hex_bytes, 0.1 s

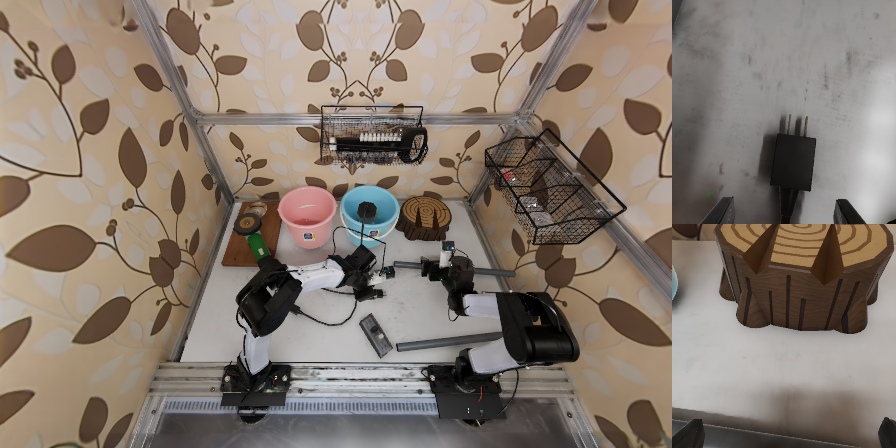R 364 815 496, -2 46 89, 100 -1 2, 93. L 119 840 392, 50 86 11, 17 3 -99, 54. Camera 888, 0 77 63, 100 1 0

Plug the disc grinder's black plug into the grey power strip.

8008008008008008000008008008008008008006DC
